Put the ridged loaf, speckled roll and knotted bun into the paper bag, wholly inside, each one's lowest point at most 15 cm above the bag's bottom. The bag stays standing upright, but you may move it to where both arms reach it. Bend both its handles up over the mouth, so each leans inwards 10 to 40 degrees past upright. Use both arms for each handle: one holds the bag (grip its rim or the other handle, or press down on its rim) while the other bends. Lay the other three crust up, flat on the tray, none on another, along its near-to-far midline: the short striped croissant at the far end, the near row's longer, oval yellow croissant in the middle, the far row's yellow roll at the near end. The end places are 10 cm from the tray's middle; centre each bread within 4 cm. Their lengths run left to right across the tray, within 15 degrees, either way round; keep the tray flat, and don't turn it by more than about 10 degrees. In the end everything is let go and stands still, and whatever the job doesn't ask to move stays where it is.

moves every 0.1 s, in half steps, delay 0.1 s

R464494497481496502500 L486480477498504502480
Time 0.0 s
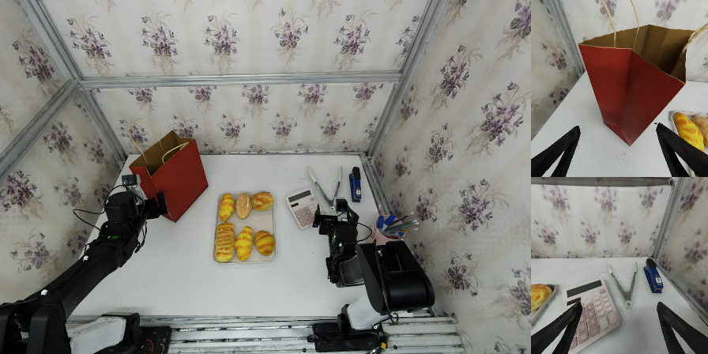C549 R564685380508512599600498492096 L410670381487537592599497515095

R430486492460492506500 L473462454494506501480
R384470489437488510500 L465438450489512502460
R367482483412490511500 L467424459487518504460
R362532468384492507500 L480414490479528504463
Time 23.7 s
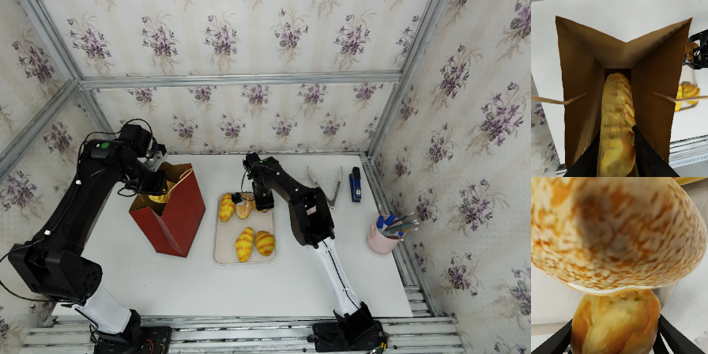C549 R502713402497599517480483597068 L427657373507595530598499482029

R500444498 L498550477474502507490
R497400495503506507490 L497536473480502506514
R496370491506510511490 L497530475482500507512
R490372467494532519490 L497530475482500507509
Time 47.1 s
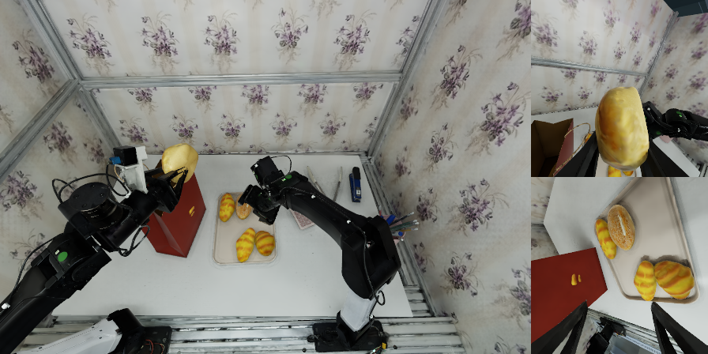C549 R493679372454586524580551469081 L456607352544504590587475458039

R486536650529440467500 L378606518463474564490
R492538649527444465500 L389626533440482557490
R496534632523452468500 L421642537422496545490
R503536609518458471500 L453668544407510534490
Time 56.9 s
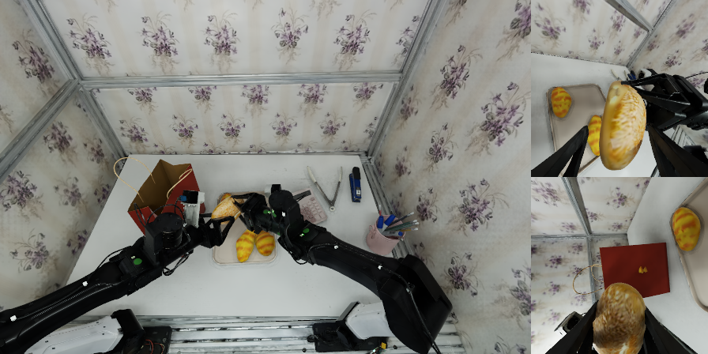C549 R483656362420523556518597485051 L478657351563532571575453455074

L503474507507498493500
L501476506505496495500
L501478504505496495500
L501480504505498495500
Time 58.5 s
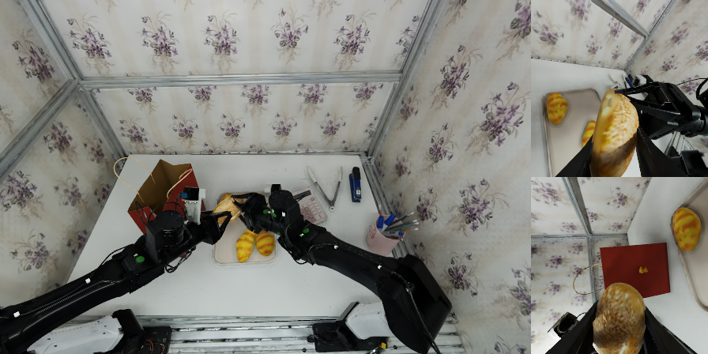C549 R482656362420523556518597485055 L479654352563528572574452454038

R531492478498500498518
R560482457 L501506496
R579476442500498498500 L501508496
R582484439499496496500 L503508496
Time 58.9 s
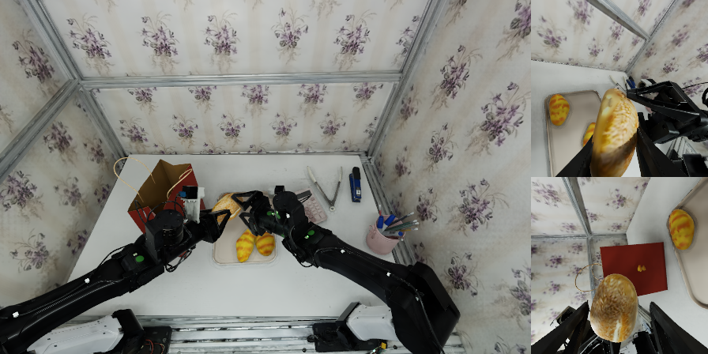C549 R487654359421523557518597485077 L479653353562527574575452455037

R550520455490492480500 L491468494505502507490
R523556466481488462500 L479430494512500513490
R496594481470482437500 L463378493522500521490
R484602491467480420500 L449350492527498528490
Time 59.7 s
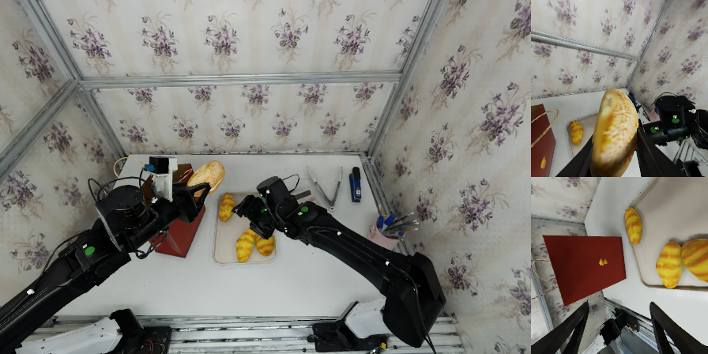C549 R487668356439570537566571475077 L468619351557516581581470449037

R501616484462476386500 L358508494509462547490
R508604481462476386500 L346502494511460545490
R518582479465480399500 L349518510491464543490
R532566474469484410500 L363540523469470541490
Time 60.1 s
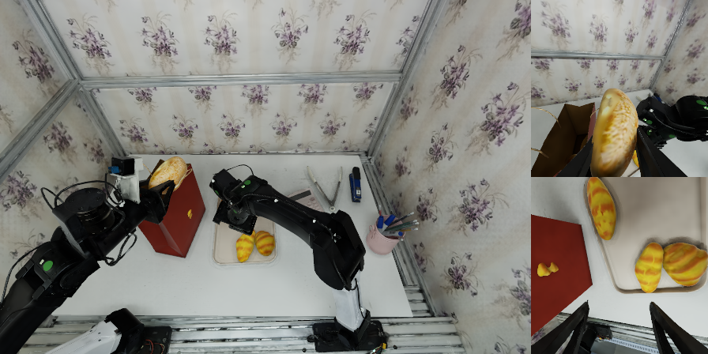C549 R478685359478596517594526477077 L445616351534518592594489467037

R551536467477492434500 L396556532451484531490
R555514468484496456500 L427582536438496524490
R555500468490500469500 L471582521448508516490
R539496477494500480500 L502562500464514507490
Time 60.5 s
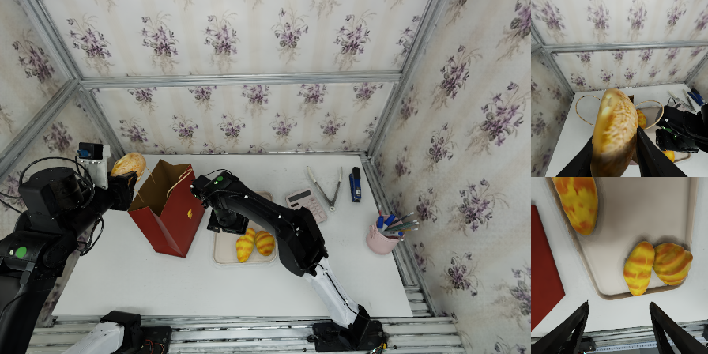C549 R478692358503600507598498482077 L423618357511536592599499488037

R527496485497500485500 L517540487481514502490
R521496488498500489500 L515514485492512500490
R516496489498500491500 L510506490496508501490
R508496491 L509506494496508501490
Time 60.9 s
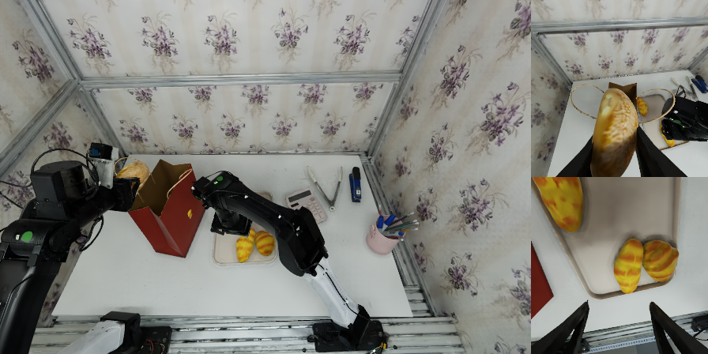C549 R482692356509600505598492482077 L423624358513547587599500485037

R503496495 L507504497
R500496498 L504504499
hold
hold
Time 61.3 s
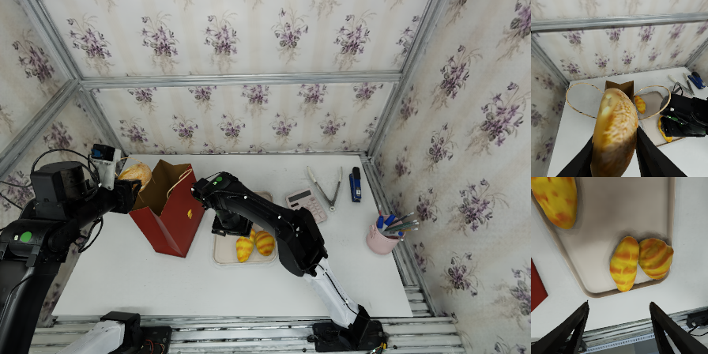C549 R483691355511599504598490483077 L424625357516548586598500482037

hold
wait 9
R502536498494504491500 L503526517477498504490
R509574494486506481500 L507552534453498509490
R516602491482506478500 L508586551426498514490
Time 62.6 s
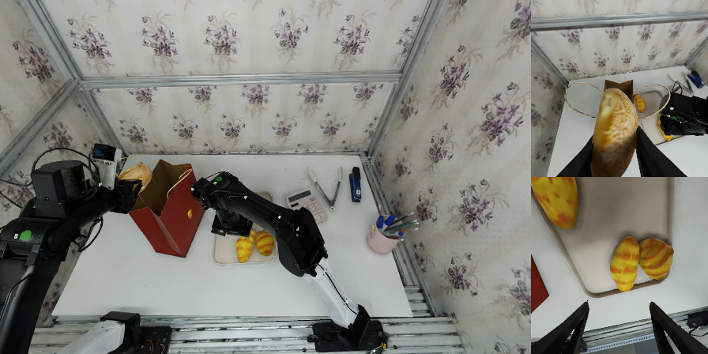C549 R482692355511599504598490482077 L424625358516551585598500482037

R525624487480504478500 L509624557405498518490
R527616485485502483500 L503644537402498519490
R523604488491502492500 L501642515408498520490
R511574494 L498618491427498518490
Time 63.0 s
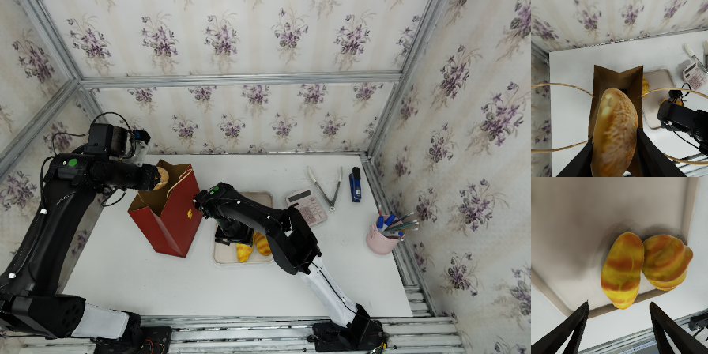C549 R485706353520598497596480482077 L427643373512583554598498481037

R506550499 L496600487442498515490
R502526502 L495592487454498513490
R507522497 L494586489461498511490
R511520494495500495500 L496556489474498509490
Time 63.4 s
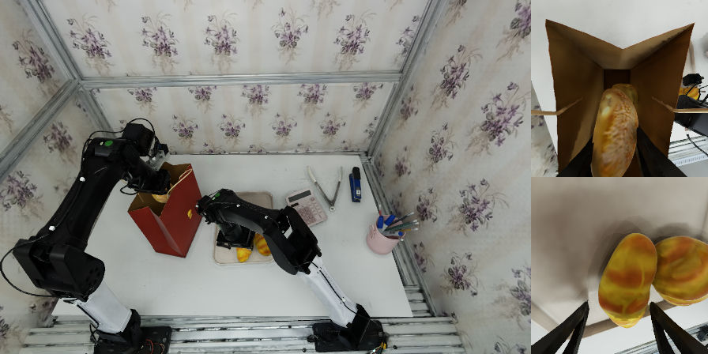C549 R485711354518598498597482482077 L428659375507596528598498482037

R512520492493500495500 L495534485482498507490
R512518492493500495500 L494518480489500506514
R512518492493500495500 L494514480489498504512
R510516492495500495460 L494514480489498504509
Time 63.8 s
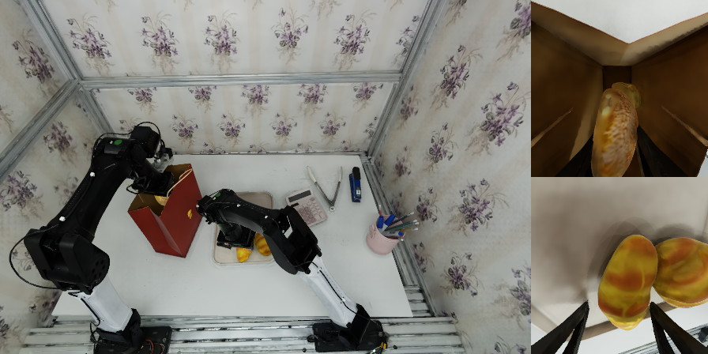C549 R485712354519598498596481481078 L428663376506597524598498482043

R505512493497500495460 L494514480489498504500
R501506496498500498477 L495478476502500502500
R500502498498500500489 L495444476515500499500
R500500498498500500489 L494412468531500496500
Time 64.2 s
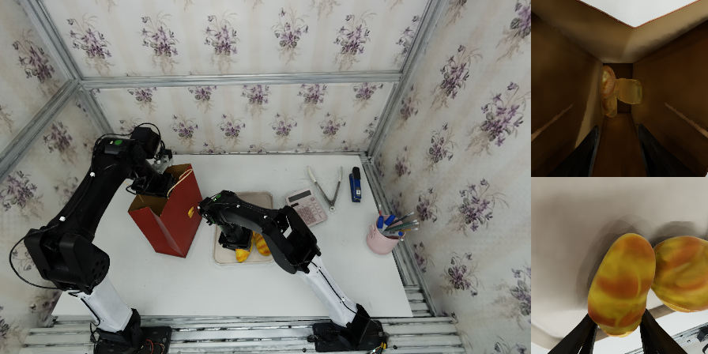C549 R486713353520598496596479481048 L427663374505597522598499482048

R498500498498500500489 L492388460544500493500
R498474498 L484392446553498492500
R500450498 L479410443553498490500
R500412500 L465440452547496491476
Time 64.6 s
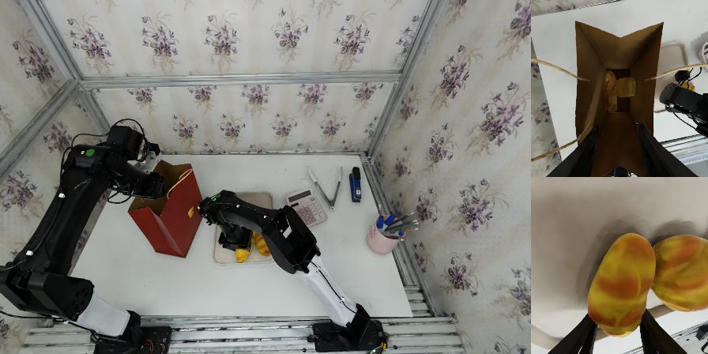C549 R486713353521598495596478481048 L426649366507591541598500482048

R500384502 L447452471542492492476
R505390507502482500490 L433464487536492493488
R515410509500466498490 L434472493532494494500
R525448519499438494490 L461476502525500495500
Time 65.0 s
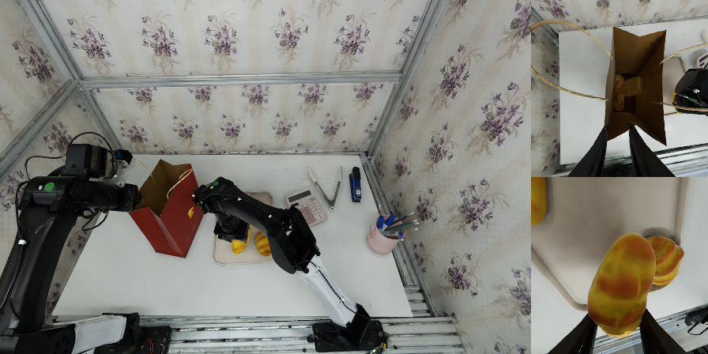C549 R484699355518598497597482484048 L416644357505583556600500490024

R528468534501416494490 L488478510519506498500
R527482548503400495490 L507478514515510499500
R521486557506390499490 L507482514513508498500
R514484564507386504490 L508484512511508498500
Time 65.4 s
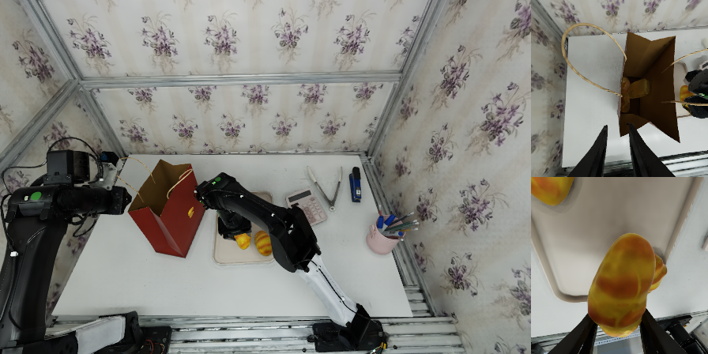C549 R488698357522597499595478521048 L411643356505580560600500492024

R507474569510382510490 L506486511511506498500
R499462575513380515490 L507488507509504498500
R497458575515380517490 L503492505506502499500
R493460576515380517490 L502494500
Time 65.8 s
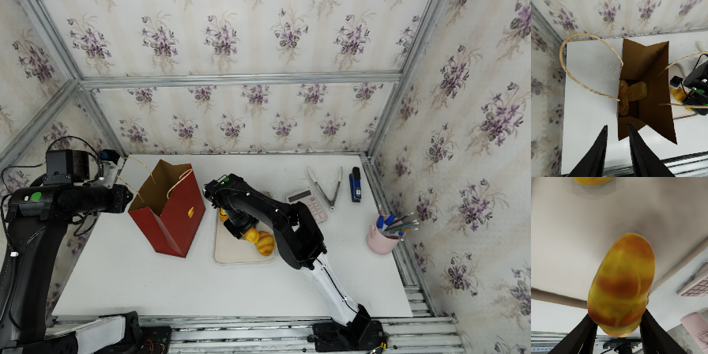C549 R492702364520598506570482569048 L412642358507577563599500489024

R491464574515378515490
R490464571515384515490
R489464565515388515490
R485458554515408515490
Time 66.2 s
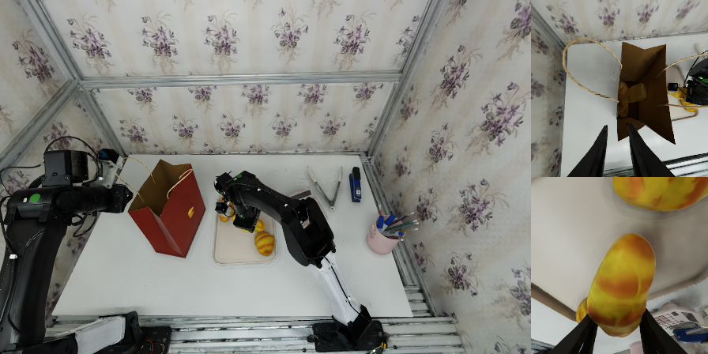C549 R494703373512598513525485596048 L412641358507576564599500489024

R481456543513424517490
R478452530513450515490
R478452520513470515490
R479452514513482515490
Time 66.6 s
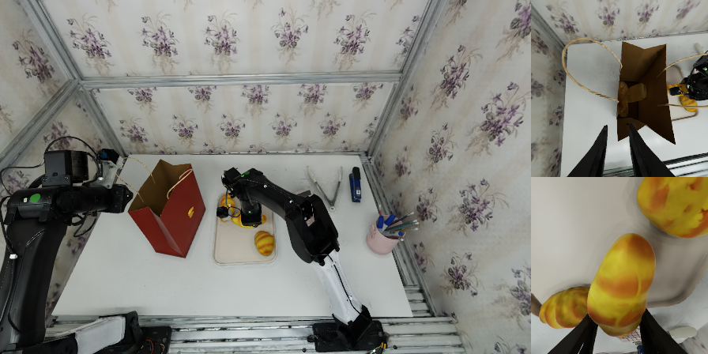C549 R495704377506599515494486599048 L412641358507576564599500489024

R481452513513490515490
R484452511511494515490
R485452511512496513490
R488456510510498512490
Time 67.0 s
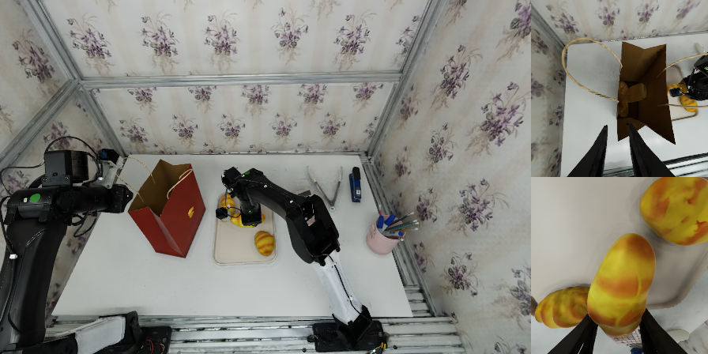C549 R494703378503599516488484598048 L412641358507576564599500489024

R490470508509500508490
R495488505
hold
R500506500
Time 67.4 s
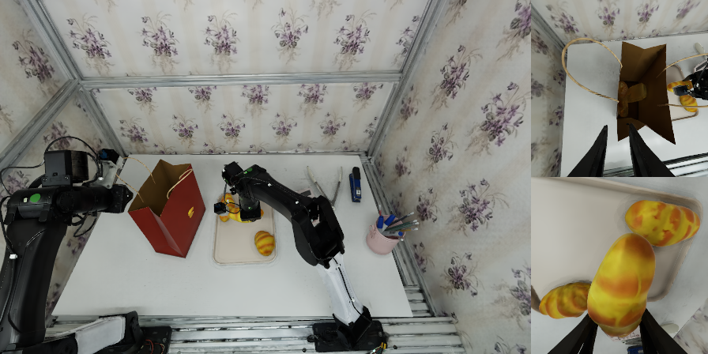C549 R492697379498598521488479597048 L412641358507576564599500489024

R500506500
R500506500
R502506500
R502506500
R502506500
R500506500
R502506500
R502506500
R502506500
R500506500
R500506500
R502504500
R502504500
R502504500
R500532500
R500556500
R500572500
R500574502
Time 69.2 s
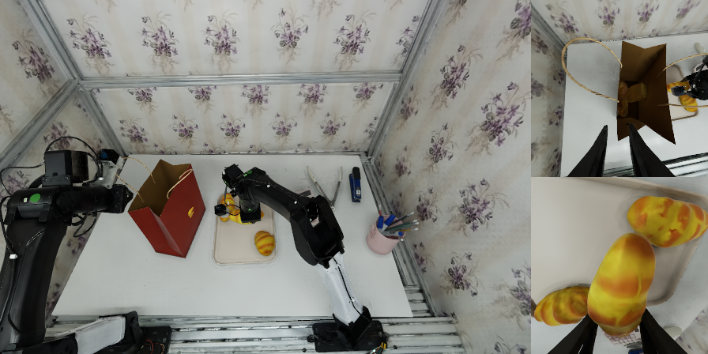C549 R492700379498598520489479597048 L412641358507577564599500489024

R496560507
R494546509503498505490
R492526509505498505490
R493514507
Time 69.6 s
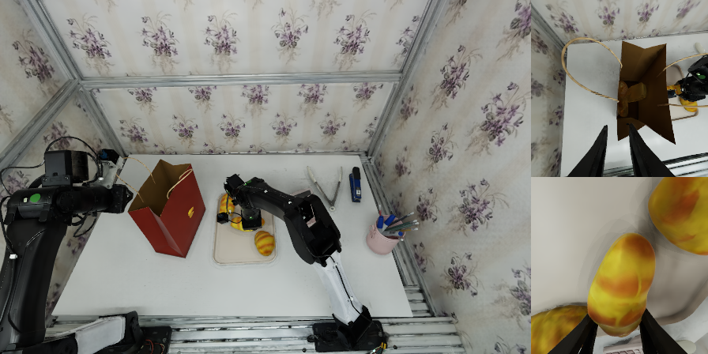C549 R493712378500598519488481597048 L412641358507577564599500489024

R495506505502498502520
R498504502502498502520
R498504500500498500514
hold
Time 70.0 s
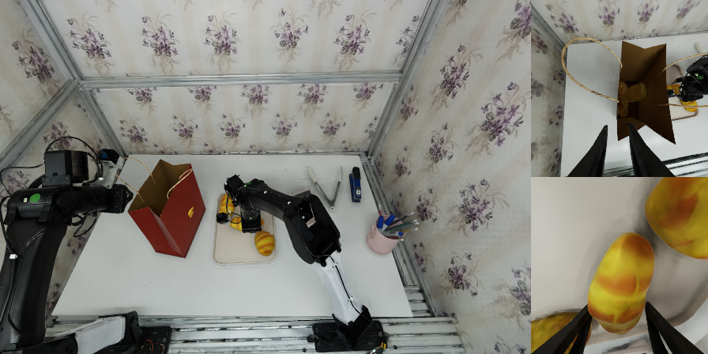C549 R492713379498598521489479597066 L412641358507577564599500489024

R502466490
R504430482
R505400475500508500500
R505374476504518503500
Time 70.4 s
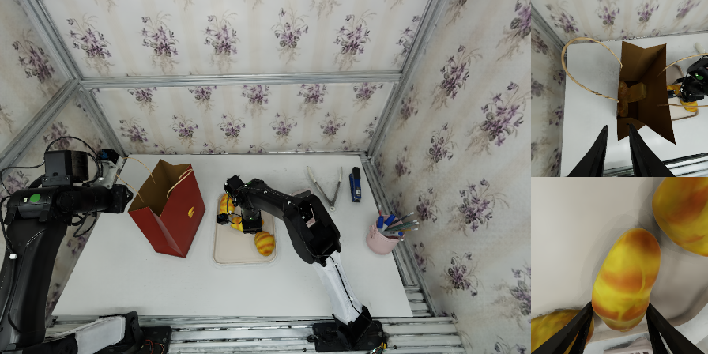C549 R493712378500598518488482598067 L412641358507577564599500489024

R508378469505548505523
R512396462507574505523
R518426453505596503513
R522446451504608501500
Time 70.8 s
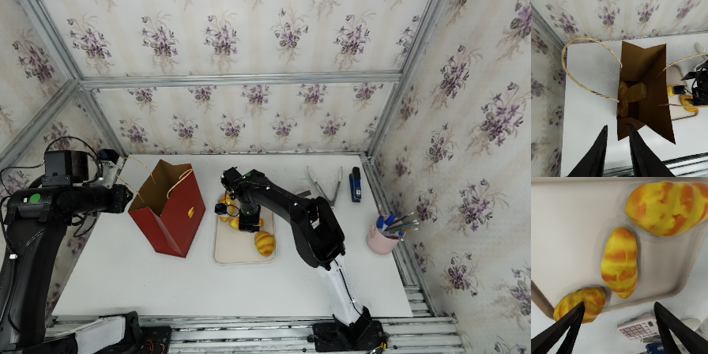C549 R494700375502598519510481598089 L412641358507577564599500489024

R525452456506616501500
R524452462508620502500
R524456462508622502500
R524460460508622502500
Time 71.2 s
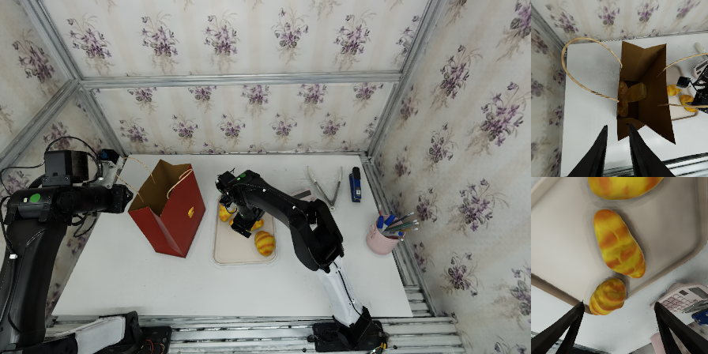C549 R496696368512598515558481579090 L412641358507577564599500489024

R525468458506618499500
R523472456504616499500
R518474463504596499500
R513478468502580498500
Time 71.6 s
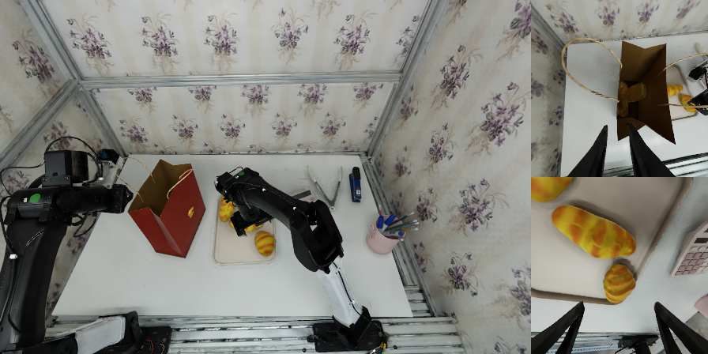C549 R500694363519598508591480536090 L412641358507577564599500489024

R507482477502552498500
R503484484500530498500
R500486488500516498500
R500488490500508500500
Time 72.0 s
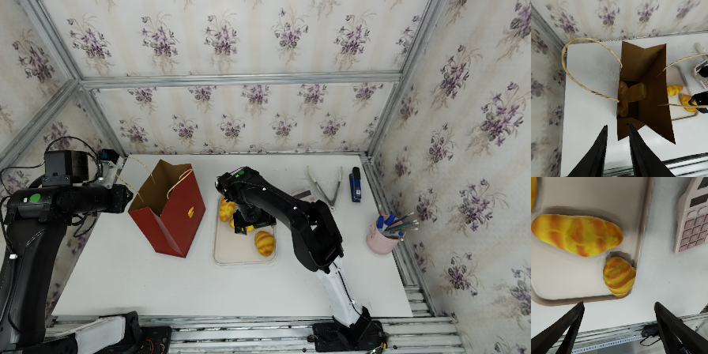C549 R501693361520598504597479511090 L412641358507577564599500489024

R500488492
R500488492
R499488494
R499490496
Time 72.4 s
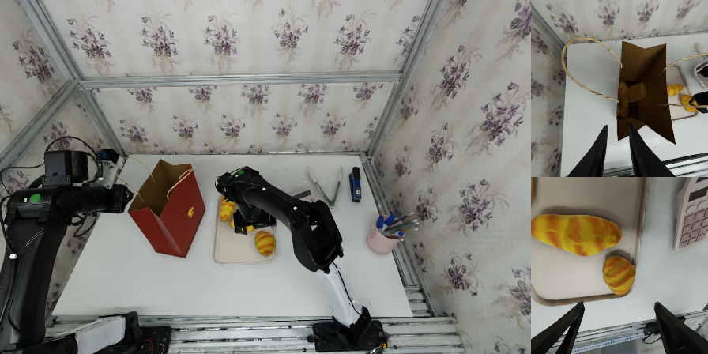C549 R501692360521598503597479509090 L412641358507577564599500489024

R498492498
R500496500
R500496500
R500496502
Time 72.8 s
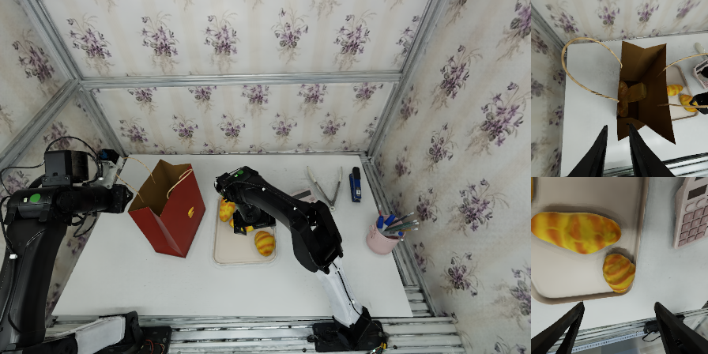C549 R501692360521598503597479508090 L412641358507577564599500489024

hold
R500496502
hold
hold
R500496502
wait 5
R506534499500500500500
R515572499498502500500
R521596498
R518602504
R512592513
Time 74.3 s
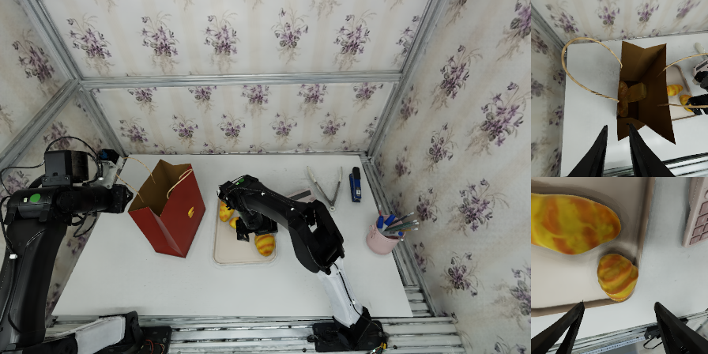C549 R503701358523597501597477509090 L412641358507577564599500489024

R511586515
R506562511
R502540509
R501526506
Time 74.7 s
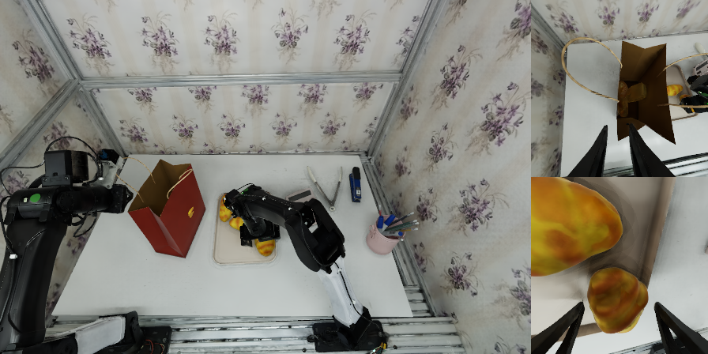C549 R505710359521598502597479508090 L412641358507577564599500489024

R506524499
R509522496495500497500
R511520494495500497500
R509516496495500497500
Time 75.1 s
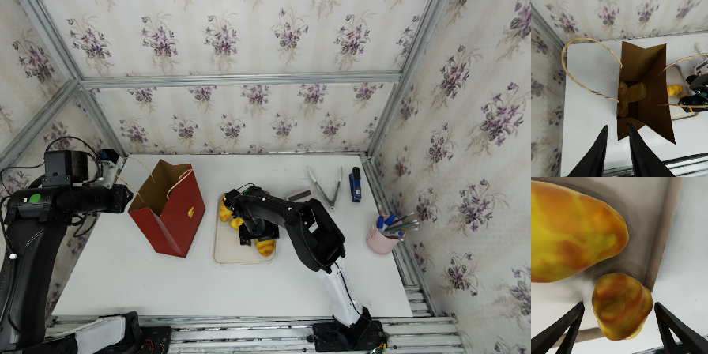C549 R504711360519598504598480508090 L412641358507577564599500489024

R507516495495500497500
R503512496496500497460
R503508496498500498460
R502506498498500498475
